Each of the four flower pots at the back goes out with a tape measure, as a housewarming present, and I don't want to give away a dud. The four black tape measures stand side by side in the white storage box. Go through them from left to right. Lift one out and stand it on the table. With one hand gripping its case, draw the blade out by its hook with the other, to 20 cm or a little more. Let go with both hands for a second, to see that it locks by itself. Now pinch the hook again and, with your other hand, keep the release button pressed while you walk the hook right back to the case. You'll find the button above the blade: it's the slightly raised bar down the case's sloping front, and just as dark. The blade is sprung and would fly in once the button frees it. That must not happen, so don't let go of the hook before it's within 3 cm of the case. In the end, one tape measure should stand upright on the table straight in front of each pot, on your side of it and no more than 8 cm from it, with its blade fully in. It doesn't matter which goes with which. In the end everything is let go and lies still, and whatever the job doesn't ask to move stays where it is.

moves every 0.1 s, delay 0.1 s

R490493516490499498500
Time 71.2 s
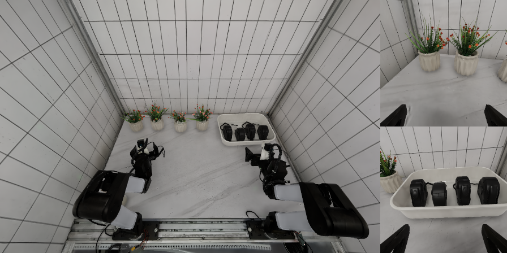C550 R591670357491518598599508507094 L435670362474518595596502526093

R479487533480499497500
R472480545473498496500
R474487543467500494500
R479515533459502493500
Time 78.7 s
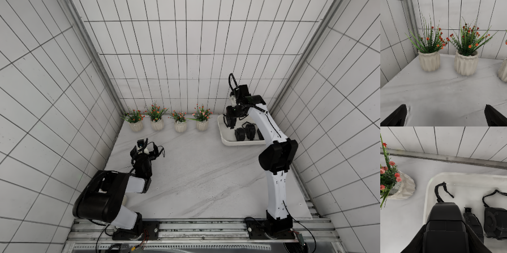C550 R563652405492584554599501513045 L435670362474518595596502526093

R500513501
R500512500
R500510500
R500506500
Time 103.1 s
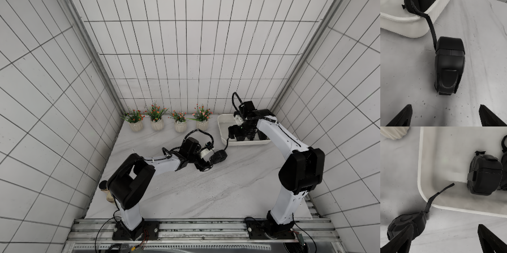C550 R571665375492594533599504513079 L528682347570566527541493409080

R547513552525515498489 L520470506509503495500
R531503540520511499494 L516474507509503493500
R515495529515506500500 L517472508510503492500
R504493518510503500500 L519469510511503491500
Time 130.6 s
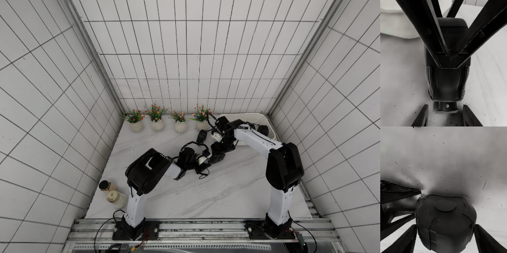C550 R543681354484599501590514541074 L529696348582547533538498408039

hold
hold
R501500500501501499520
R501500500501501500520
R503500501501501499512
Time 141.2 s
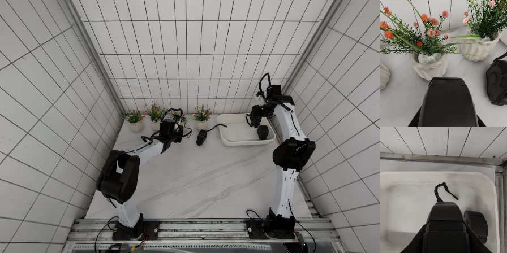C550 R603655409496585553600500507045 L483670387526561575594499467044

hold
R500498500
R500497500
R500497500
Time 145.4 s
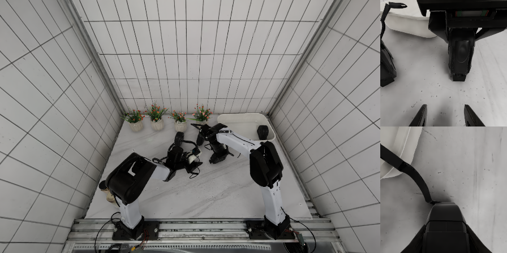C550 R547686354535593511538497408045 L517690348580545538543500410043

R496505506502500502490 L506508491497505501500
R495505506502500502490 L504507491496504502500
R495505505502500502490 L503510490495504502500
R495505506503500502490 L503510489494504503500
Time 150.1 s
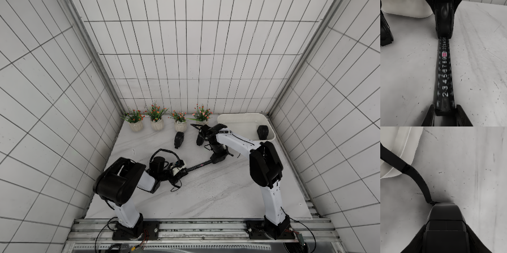C550 R547686354535593512539497408045 L491695332583545533538498408023

R498504503 L461502479
R497503503 L476502486
R497503503 L486501489
R497503503 L492501492
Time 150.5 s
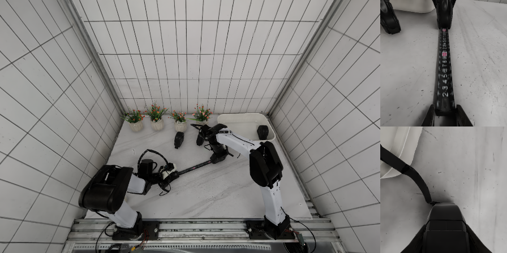C550 R547686354535593512538498408045 L483695329583545533538497407023

R497503503 L494502493
R497503503 L495502493
R498503503 L495502493
R497503503 L495502493
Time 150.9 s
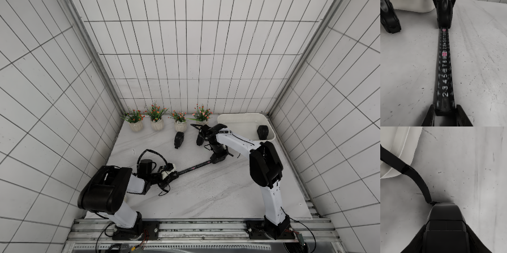C550 R547686354535593512538497408045 L482695328583545533538497408023

R497503503 L497502495
R497503503 L499502496
R497503503 L500502498
R498503503 L500502498
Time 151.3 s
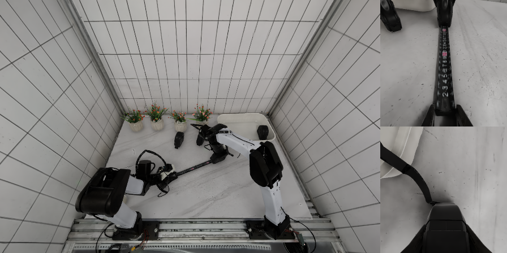C550 R547686355535593512539497408045 L481695327583546533539497408023

R497503503 L500501498
R497503503 L500501498
R497503503 L501501498
R497503503 L501501498
R498503503 L501501499
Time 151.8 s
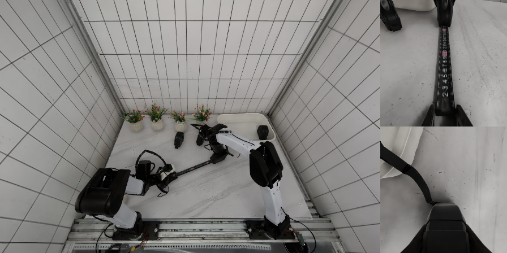C550 R547686355535593512539497408045 L481695327582546533539497408023

R498503503
R498503503
R497503503501500501526 L500501499500500501536
R497503503501500501526 L500501499500500501536
R498502501500500501518 L500500502499499500523
R503498494 L499501504497497499500
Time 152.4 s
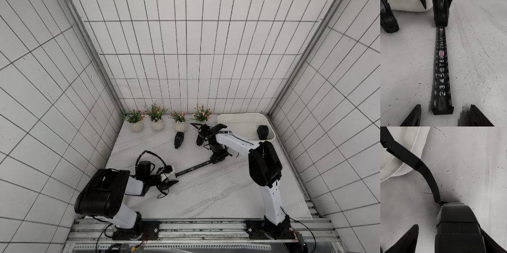C550 R546688357533593515539501408070 L481695326583546533537500407057

R503496493 L500500503497497499500
R503496493 L500500503497498499500
R499484493498500499516 L500500503498498499500
R495472492498500500516 L500500503
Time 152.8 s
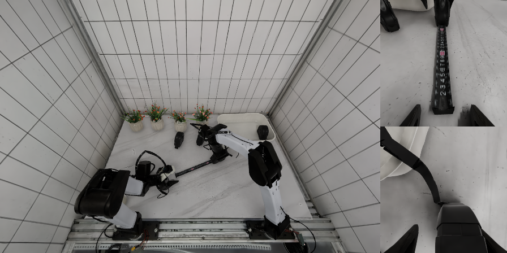C550 R546688357533593515539501408078 L481696326582546533537499407058

R494470492498497500516 L500500503
R497473491497494500508 L500500503
R500480486494485500500
R500479487493477502500
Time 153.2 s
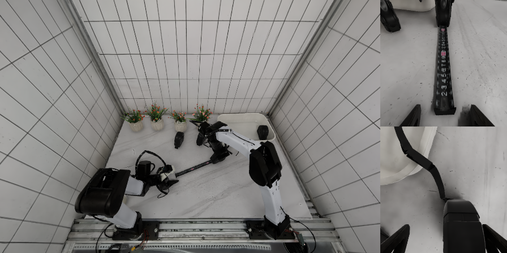C550 R545683358532593516541501409093 L481696327582546534538499408058

R500476487492465505500
R499475490492455508500
R498476493492448510500
R498479496492445510500
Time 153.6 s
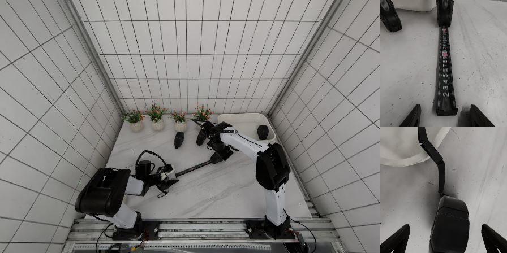C550 R546679355522596518570497428093 L481696327582546534539498408058

R496482497493446510500
R493485496493448510500
R492485494494450510500
R493484494494451510500
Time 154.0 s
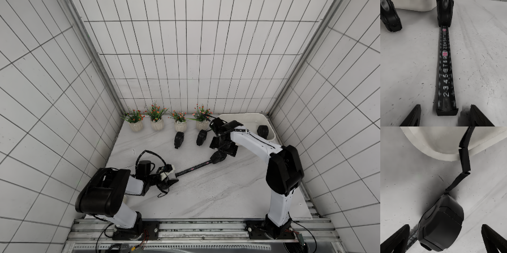C550 R547677355507599516594499467093 L481696327582546534539498408058

R493485492495452510500
R493485492495452511500
R492486491495452511500
R491486491494451511500
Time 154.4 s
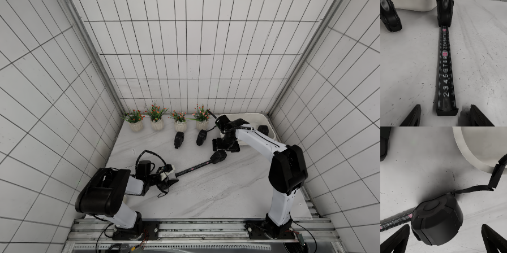C550 R548677356494599509600505507093 L481696327582546534539498408058

R490486493496463509500
R489489493497475507500
R491495491497485505500
R492497491497491504500
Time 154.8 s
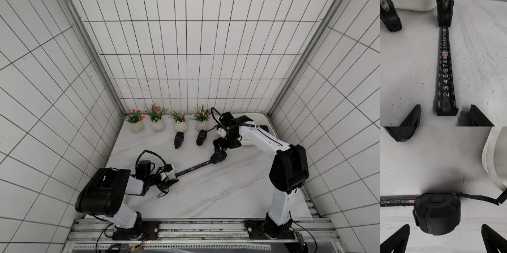C550 R548674356488599506594510533093 L481695327582546534539498408058

R493497493497494504500
R493497493497495504500
R494497494497497503500
R496497497498498502500
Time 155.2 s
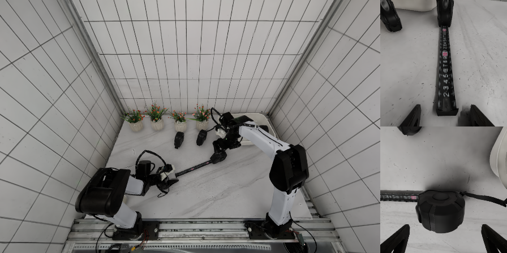C550 R547674354485599503592513537093 L481695327582546534539498408058

R497498499
hold
hold
hold
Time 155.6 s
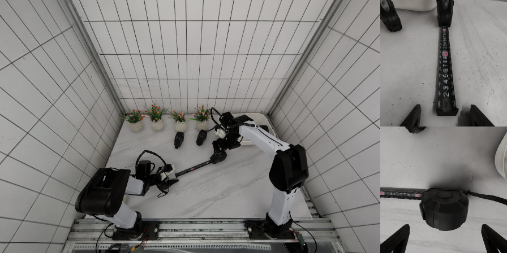C550 R546674354484599502591514538093 L481695327582546534539498408058

hold
R499503500 L500500499500500500460
R498506498 L500500499500500500460
R497511498 L500500498499501500472
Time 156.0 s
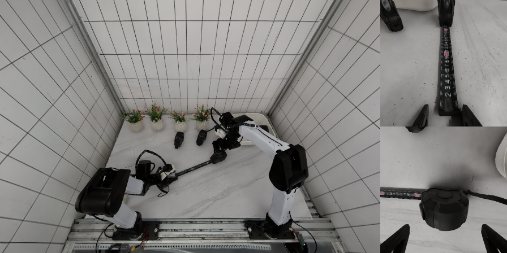C550 R546674354484599502591514538093 L481696328582546535539499408023

R497515496 L501500497499501500488
R497520496 L501500497500501500488
R496521498 L500500497500501500488
R497518500 L500500498
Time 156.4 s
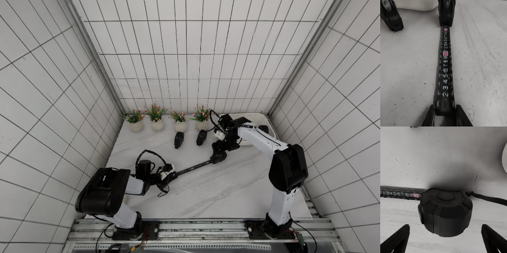C550 R545678353484599500591514539093 L481696328582546534539499408023

R497515501 L501500497
R498511501 L501500497
R499508500 L500500498
R499507499 L500500498
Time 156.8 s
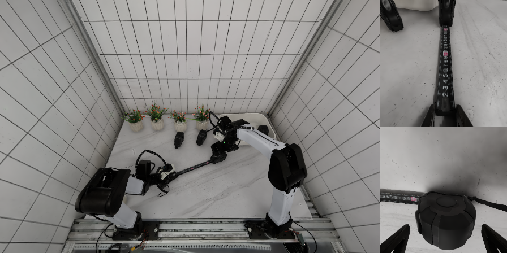C550 R545680354484599502591514539093 L481696328582546534539499408023

R500507498 L500500498
R500507497 L500500498
R500507497 L501500498
R500505498 L501500498
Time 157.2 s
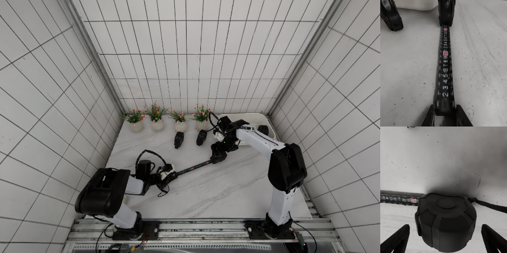C550 R545681353484599501591514538093 L481696328582547534539499408023

R500502500
hold
hold
hold
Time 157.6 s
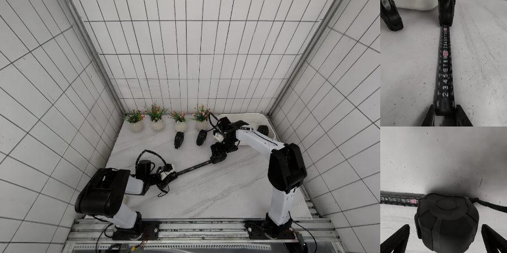C550 R544682353484599501592515538093 L481696328582547534539499408023

hold
hold
R501500500500501499475
R501500500500501499475
R501500500500501499487
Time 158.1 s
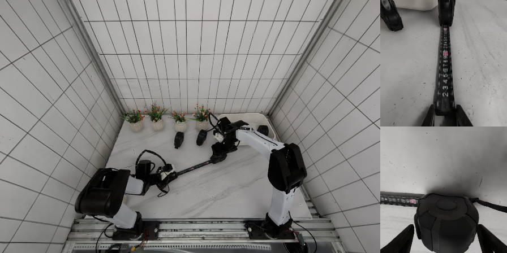C550 R545682353485599502592514537076 L481696328582547534539499408023

R500500499500500500493
R500500499500500500493
R500500499500500500493
L507500502
L514500504
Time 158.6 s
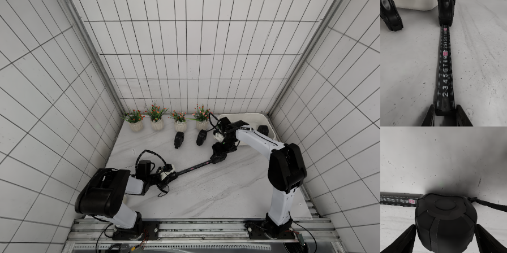C550 R545682353485599502592514537076 L481696328582547534539499408023

L529500511
L542500517
L550499522
L552500524
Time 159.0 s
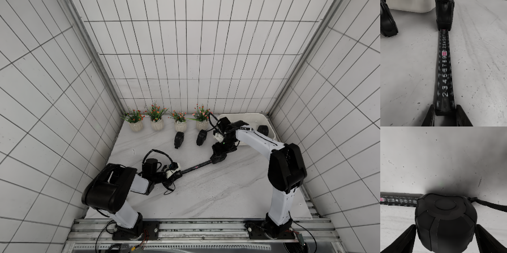C550 R545682353485599502591513538076 L492696332582547533538499408023

L552500523
L552500523
L552500523
L552501523
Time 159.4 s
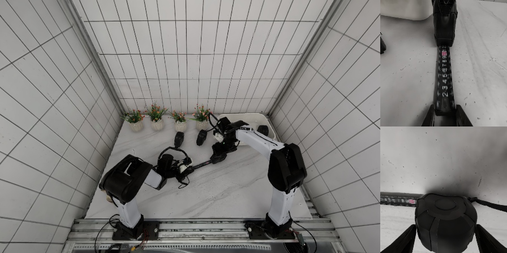C550 R545682353485599502592513538076 L508696339582547533538499408023

L551501522
L550502522
L543502519
L538502516
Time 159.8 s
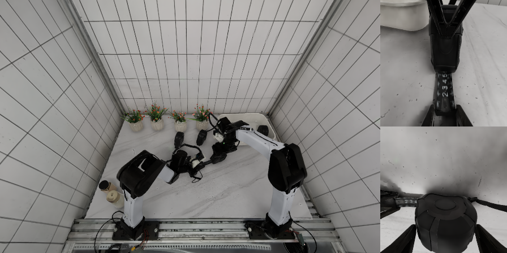C550 R545682353485599502592513538076 L524696345582547533538499407023

L526502512
L518503509
L511503506
L508503504
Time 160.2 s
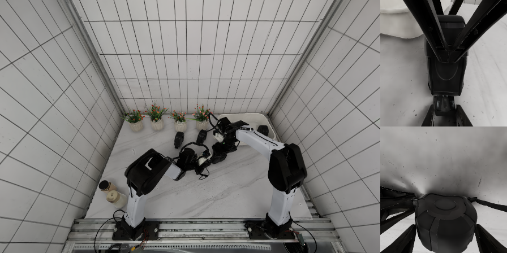C550 R545682353485599502592513538076 L529696347582547533538499407023

L506503504
L506503504
L506503504
L506503503
